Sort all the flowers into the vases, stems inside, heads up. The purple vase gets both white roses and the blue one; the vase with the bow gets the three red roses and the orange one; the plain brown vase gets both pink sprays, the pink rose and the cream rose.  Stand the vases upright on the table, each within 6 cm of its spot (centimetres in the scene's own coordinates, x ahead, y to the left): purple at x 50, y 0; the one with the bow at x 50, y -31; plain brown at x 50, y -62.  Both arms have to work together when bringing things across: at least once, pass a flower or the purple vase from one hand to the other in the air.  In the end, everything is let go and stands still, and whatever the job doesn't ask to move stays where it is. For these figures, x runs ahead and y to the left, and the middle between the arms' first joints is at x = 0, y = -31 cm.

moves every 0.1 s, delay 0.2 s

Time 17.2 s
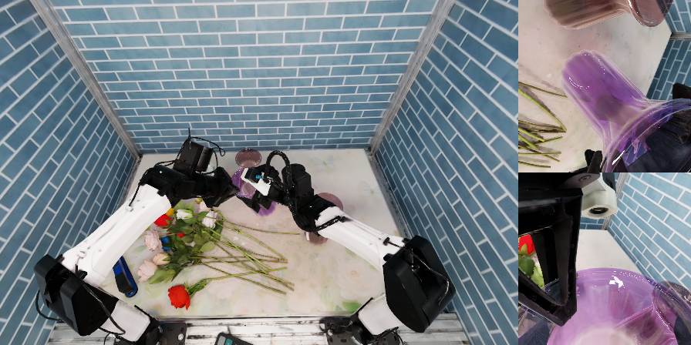C551 R488646363416525548539467586092 L482647355557573537563432538007

R502508501 L503492500502501497494
R502508501 L503493500502501497494
R502508501 L503493501502501498494
R502508501 L503493500502501498494
R502508501 L503493500
R501508501 L503493500
R501508500 L502494500
R500508500 L502495500
R499507499 L501496500
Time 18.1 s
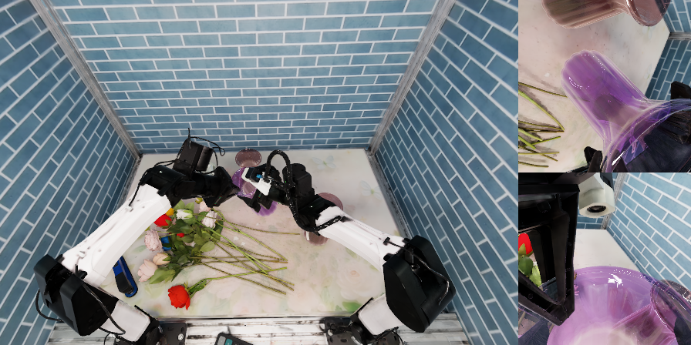C551 R489646363416525549540467586092 L482647355558573537562431538007

R499507498 L500496501
R499506498 L500496501
R499506498 L500497501
R498506497 L499498501
R497505497 L498499502
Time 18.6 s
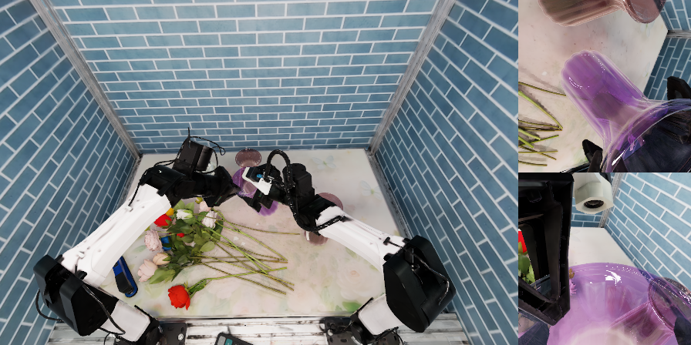C551 R490647364417526550541467585092 L483646355559572537561430537007

R497505497 L498499502
R497505497 L498499502
R497505497 L498499502
R498504497 L498499502
R498503497 L499499502
R498502497 L499498502
R498502497 L499499502
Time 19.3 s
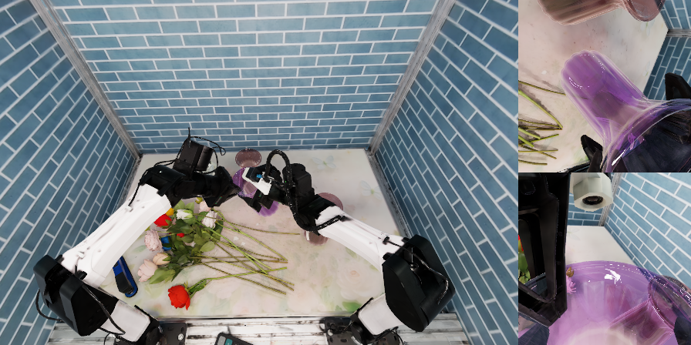C551 R490647364418527550541467585092 L483646354559572536561431537007

R499503497 L499498502
R499502498 L499498502
R500503498 L499498502
R500502498 L499498502
R500502499 L499498502
L499499502
L499498502
L499499502
L499498502
L499498501
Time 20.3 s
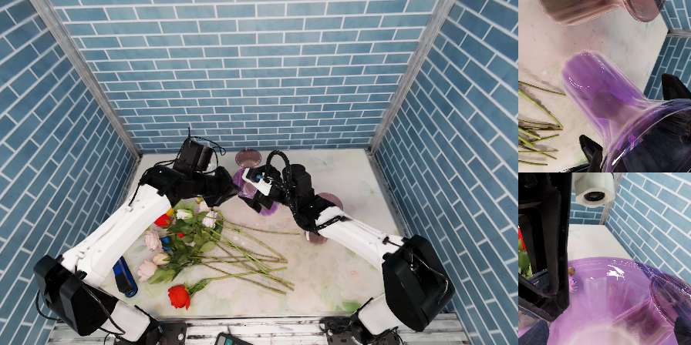C551 R490648364418527550541467585092 L483646355559572537562431537007

L500498501
hold
R510496493
R519493487
R530488479
R537476475503500502500
R531473478504500502500
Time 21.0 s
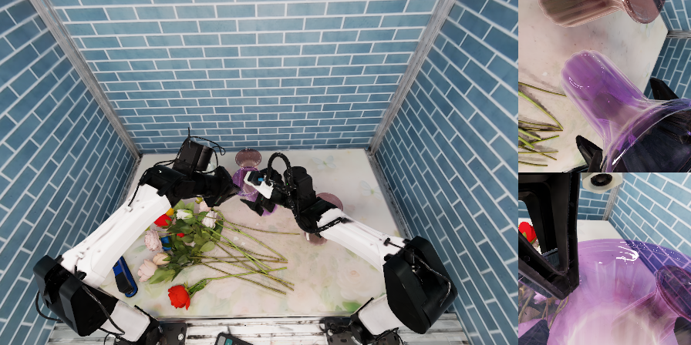C551 R492651362418530548540469586092 L483646355559572537562431537007

R528477478503499502500
R526484479
R520492484 L495500502499499501494
R511493489 L490500503497497502494
R501497497500501501500 L478499507494492506494
